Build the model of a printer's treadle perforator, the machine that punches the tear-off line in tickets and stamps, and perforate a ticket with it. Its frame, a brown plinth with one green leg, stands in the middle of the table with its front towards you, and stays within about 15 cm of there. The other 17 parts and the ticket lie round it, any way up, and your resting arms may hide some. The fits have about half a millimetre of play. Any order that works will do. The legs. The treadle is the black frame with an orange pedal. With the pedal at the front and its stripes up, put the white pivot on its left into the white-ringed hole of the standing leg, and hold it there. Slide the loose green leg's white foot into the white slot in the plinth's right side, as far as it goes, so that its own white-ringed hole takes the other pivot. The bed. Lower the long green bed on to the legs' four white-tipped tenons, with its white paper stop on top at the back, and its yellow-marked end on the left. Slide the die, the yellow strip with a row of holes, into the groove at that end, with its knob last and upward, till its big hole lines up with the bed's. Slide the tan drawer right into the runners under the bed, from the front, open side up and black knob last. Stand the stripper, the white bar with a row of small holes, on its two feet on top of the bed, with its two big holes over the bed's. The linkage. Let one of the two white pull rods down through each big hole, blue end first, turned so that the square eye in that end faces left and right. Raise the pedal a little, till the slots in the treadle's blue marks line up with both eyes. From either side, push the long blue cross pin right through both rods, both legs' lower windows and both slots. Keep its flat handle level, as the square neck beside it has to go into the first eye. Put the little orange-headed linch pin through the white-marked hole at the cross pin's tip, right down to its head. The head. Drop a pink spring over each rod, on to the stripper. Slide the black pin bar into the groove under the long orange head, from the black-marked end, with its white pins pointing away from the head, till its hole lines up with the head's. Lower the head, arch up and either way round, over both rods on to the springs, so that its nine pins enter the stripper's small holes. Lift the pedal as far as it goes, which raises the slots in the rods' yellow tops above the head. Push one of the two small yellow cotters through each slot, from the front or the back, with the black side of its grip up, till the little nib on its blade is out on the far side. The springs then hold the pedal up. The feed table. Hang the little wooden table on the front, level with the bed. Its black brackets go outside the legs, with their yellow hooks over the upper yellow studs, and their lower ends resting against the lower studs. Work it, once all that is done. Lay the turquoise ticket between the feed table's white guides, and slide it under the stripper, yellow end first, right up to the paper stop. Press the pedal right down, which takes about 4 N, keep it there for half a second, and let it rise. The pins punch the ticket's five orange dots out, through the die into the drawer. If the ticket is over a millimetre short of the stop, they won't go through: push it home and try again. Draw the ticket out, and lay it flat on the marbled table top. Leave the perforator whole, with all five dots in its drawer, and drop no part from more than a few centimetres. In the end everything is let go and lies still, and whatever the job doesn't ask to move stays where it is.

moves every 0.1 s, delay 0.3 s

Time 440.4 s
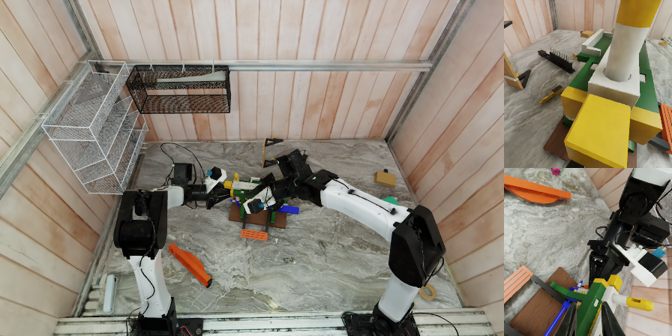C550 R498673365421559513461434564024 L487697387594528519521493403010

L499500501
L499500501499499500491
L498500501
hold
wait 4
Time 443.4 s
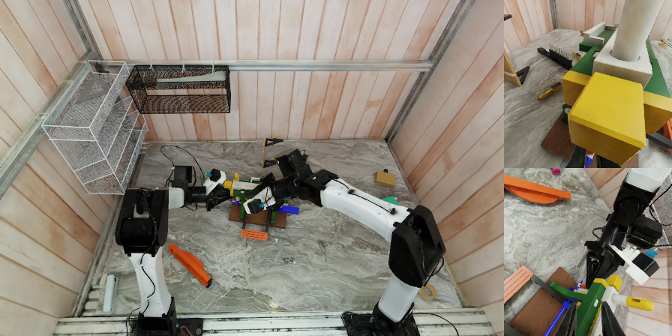C550 R498673365421559513461434564024 L487699387595527518521491403010

L500506501
L500508500501500500491
L500507499
L500504500
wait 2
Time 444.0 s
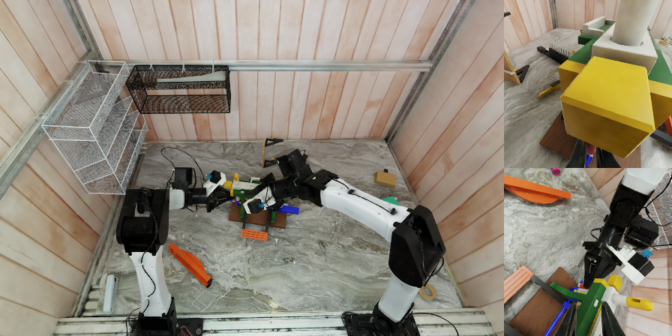C550 R498673365421559513461434564024 L487701387595527519521492403010

hold
L500501500500500500514
L500501500500500500511
L500501500500500500509
hold
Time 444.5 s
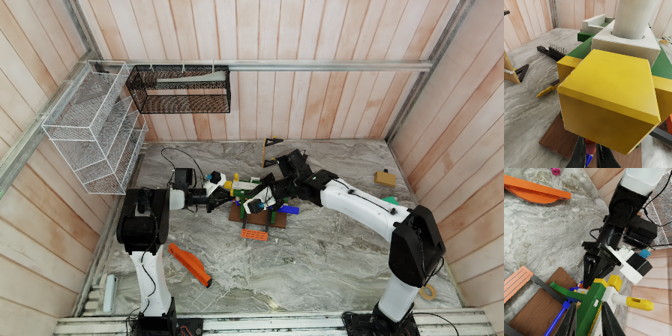C550 R498673365421559513461434564024 L487702387595527519521492403011

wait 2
L499507488496502502500
L499514477493504503500
L489508478491503502500
L478497483490500500500
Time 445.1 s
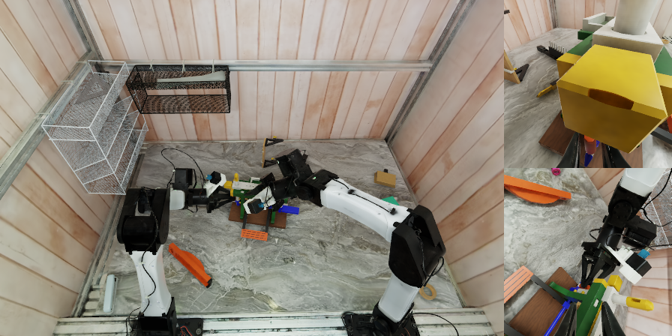C550 R498673365421559513461434564024 L487702386595527519521492403021

L473487487488498498500
L474477489487497497500
L476474480484496504500
L475474469479494511500
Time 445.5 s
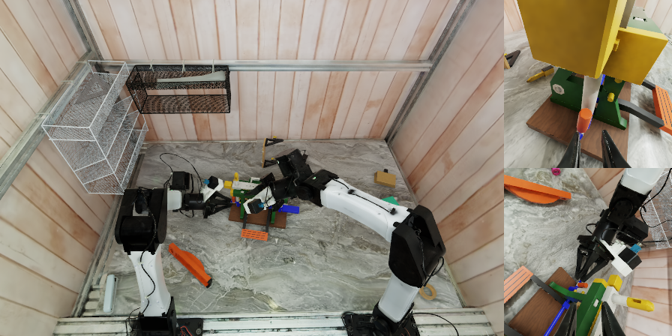C550 R498673365421559513461434564024 L482706382594530516522485404021

L468467454478494521506
L460464445479494529506
L458463433481495535507
L458465425481496537500
